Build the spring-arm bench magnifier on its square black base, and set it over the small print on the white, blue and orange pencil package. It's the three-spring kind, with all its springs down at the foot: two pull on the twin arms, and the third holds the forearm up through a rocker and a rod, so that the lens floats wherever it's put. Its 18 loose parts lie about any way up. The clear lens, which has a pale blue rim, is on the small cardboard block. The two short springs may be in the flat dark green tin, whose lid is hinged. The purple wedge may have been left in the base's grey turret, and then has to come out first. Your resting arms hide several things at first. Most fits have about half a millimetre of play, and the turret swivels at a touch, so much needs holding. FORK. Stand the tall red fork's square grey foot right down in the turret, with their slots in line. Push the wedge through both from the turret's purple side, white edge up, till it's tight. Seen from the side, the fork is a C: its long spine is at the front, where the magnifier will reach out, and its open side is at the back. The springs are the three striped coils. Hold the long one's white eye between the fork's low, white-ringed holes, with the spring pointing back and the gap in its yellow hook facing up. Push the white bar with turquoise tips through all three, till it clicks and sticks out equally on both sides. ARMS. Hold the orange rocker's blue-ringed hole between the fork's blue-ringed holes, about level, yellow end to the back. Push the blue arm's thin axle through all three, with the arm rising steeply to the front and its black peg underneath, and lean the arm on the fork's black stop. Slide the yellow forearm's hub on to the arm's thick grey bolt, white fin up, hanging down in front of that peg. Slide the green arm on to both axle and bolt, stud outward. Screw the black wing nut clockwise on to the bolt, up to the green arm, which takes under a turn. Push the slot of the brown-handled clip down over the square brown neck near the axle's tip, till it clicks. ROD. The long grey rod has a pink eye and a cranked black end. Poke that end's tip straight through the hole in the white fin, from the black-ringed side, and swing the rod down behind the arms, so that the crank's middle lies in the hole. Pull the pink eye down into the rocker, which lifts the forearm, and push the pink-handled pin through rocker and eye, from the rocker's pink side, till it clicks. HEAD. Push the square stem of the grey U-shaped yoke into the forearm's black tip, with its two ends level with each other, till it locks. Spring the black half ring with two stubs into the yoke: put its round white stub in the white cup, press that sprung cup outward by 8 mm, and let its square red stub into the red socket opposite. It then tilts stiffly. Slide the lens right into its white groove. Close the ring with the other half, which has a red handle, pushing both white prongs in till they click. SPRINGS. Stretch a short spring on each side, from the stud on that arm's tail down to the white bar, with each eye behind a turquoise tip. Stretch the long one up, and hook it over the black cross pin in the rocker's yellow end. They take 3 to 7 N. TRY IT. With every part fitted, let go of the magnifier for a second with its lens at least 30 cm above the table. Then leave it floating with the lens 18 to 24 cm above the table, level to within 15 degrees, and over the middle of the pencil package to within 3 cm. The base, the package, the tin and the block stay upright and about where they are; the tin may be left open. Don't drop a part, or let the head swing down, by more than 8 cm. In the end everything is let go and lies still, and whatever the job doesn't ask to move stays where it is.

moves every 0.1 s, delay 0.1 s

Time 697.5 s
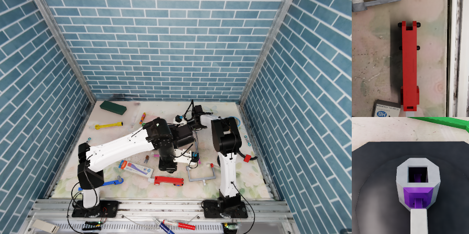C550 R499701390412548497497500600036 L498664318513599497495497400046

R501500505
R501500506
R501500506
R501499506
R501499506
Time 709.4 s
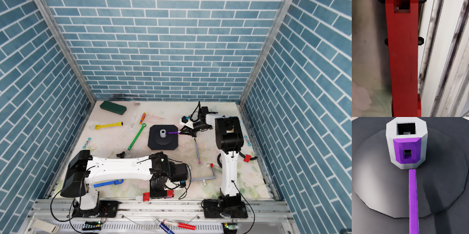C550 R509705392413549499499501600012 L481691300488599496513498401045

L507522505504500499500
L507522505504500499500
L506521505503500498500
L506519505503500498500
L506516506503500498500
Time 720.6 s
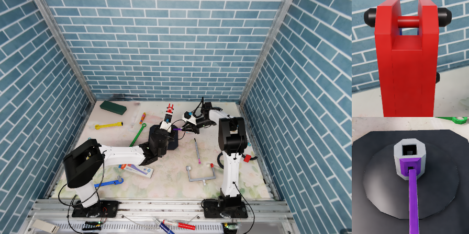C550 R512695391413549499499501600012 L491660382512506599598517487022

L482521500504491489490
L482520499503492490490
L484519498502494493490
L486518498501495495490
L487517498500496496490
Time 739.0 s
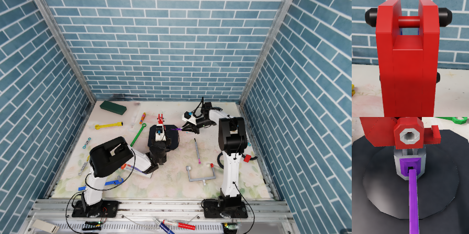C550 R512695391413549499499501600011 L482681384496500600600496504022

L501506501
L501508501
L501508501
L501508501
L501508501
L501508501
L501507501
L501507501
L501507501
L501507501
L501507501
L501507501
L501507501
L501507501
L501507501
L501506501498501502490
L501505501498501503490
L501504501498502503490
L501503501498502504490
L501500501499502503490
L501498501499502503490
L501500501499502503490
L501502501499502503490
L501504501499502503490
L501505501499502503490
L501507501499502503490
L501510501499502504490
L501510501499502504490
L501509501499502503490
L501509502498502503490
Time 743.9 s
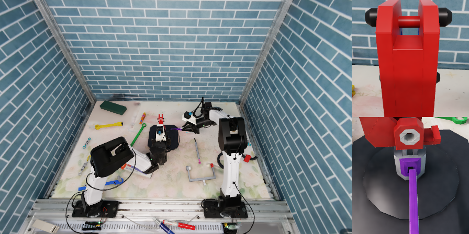C550 R512695391413549499499501600011 L482681384496499600600497504022

L504504499
L504505500
L503504499500500502490
L503496499
L503495498
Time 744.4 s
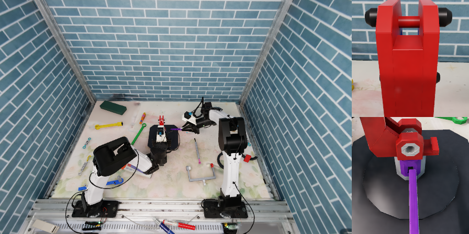C550 R512695391413549499499501600011 L482685384497501600600499503022

L503495499
L503495499
L503495498
L503495499
L503495499
L503495499
L503495499
L502495499
L502495499
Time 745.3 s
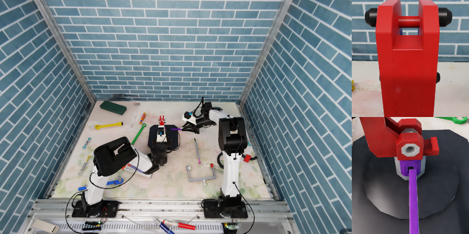C550 R512695391413549499499501600011 L483685384496501600600500504022

L502495499
L501495499
L500495500
L500496500
L500496500
L500496500
L499496500
L500496500
L500496500
L500496500
L499498500
L500501500
L500504500
L500506500
L499506500
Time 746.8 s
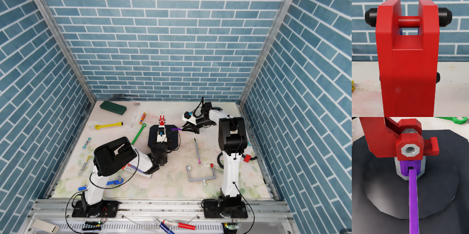C550 R512695391413549499499501600011 L483685384496500600600501504022

L500505500
L501505500
L501505500
L501505500
L501505500
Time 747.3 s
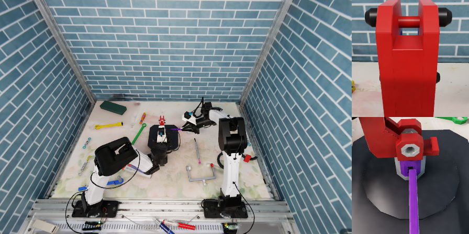C550 R512695391413549499499501600011 L483685384496500600600500504022

L501505500
L501505500
L501505500
L501505500
L501505500
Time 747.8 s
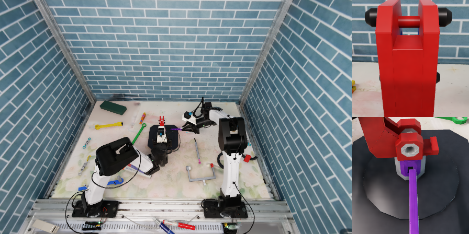C550 R512695391413549499499501600011 L483685384495499600600500505022

L501504500
L501504500
R497504501501499500490 L501504500
R493508501502498500490 L501504500
R490512502502497500490 L501504500
R489516502501497500490 L501504500
R487520500500496500490 L501504500
R487522501499496500490 L501504500
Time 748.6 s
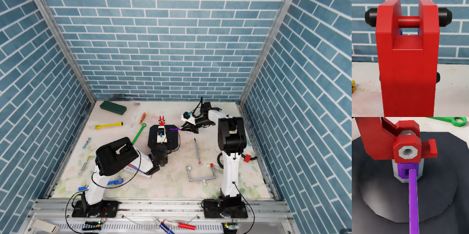C550 R510697392413549498497498600011 L483685384495499600600499505022

R489520503500497500490 L501504500
R490516505 L501504500
R491512506502498500490 L501504500
R492511505 L501504500
R493513503 L501504500
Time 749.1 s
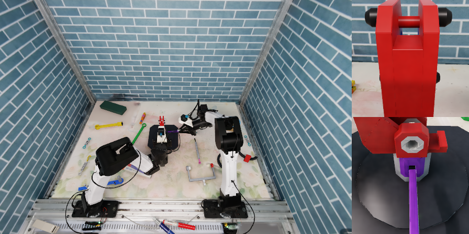C550 R507702392413549496495499600011 L483685384495499600600499505022

R493514501499499500490 L501504500
R494515500 L501504500
R495515499497499500490 L501504500
R496513498497499499490 L501504500
R497511498 L501504500
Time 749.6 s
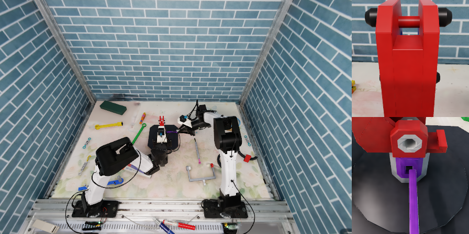C550 R506704392413549496494497600011 L483685384495499600600499505022

R497509499 L501504500
R497508499 L501504500
R497508499 L501504500
R498507500 L501504500
R499504501 L501504500
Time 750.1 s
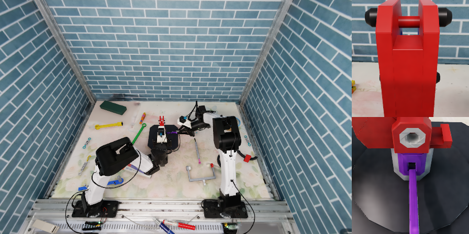C550 R505705392413549494493499600011 L483685384495499600600499505022

L501504500
R500499502 L501504500
L501504500
L501504500
L501504500
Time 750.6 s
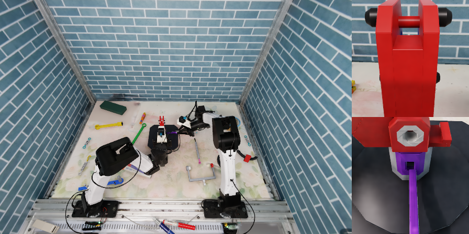C550 R505706392413549494493499600011 L483685384495499600600499505022

L501504500
R499500499 L501504500
R498501499499499500490 L501504500
R498501498 L501504500
L501504500
R500501498 L501504500
R500501498 L501504500
L501504500
L501504500
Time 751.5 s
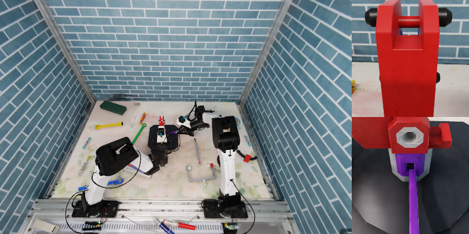C550 R504706392413549494492500600011 L483685384495499600600499505022

L501504500
L501504500
L501504500
L501504500
L501504500
L501504500
L501504500
R498499500 L501504500
R496499501 L501504500
R494499501 L501504500
R492499501 L501504500
R491499500 L501504500
R489499498 L501504500
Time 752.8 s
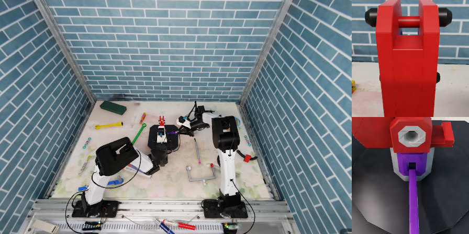C550 R504706392413549493493501600012 L483685384495499600600499505022

R489499498 L501504500
R490499498 L501504500
R490499498 L501504500
R490499498502498501490 L501504500
R490499498502498501490 L501504500
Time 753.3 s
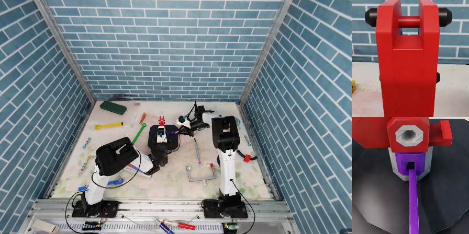C550 R504706392413549493493502600012 L483685384495499600600499505022

R490499498502498501490 L501504500
R490499498502499501490 L501504500
R491499498 L501504500
R491498498 L501504500
R490497498502498501490 L501504500
R491497497502498501490 L501504500
R491497497502498501490 L501504500
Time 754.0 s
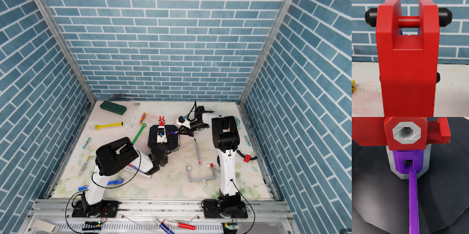C550 R504707392413550494494502600012 L483685384495499600600499505022

R491497497502498501490 L501504500
R494497497502498501490 L501504500
R497497497502498501490 L501504500
R498497497502498501490 L501504500
R500497498502498501490 L501504500
R502497499 L501504500
R502497498 L501504500
R502497498 L501504500
R502497499 L501504500
R502497499 L501504500
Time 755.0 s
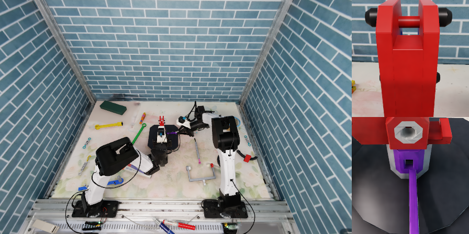C550 R504707393414550494493499600012 L483685384495499600600499505022

R502497499 L501504500
R502497499 L501504500
R501497499 L501504500
R501497499 L501504500
R501497500 L501504500
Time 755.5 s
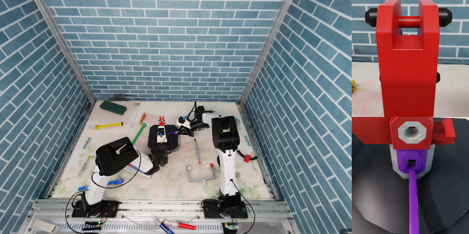C550 R504707392414550493492499600012 L483685384495499600600499505022

R501497501 L501504500
R501497501 L501504500
R501497502 L501504500
R501498502 L501504500
R501498502 L501504500
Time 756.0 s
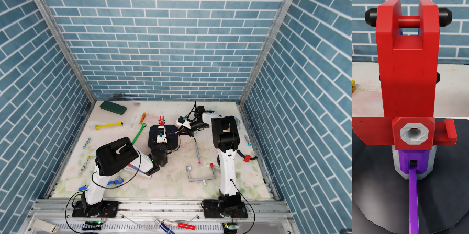C550 R504706392414550493492500600011 L483685384495499600600499505022

R501498501 L501504500
R501498501 L501504500
R501499501 L501504500
L501504500
L501504500
L501504500
L501504500
